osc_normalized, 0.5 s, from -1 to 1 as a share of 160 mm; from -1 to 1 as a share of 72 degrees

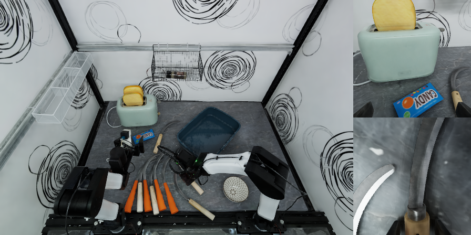R 204 -3 14, 19 16 -97, 63 -78 0, 38. L 358 275 142, 98 -10 -15, -10 -99 1, 89. Camera -132 68 872, 65 -2 -76, -1 -100 1

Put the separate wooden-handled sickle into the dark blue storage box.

[-0.009, -0.016, -0.036, -0.001, -0.003, 0.000, 0.12, 0.000, 0.000, 0.000, 0.000, 0.000, 0.000, -1.00]
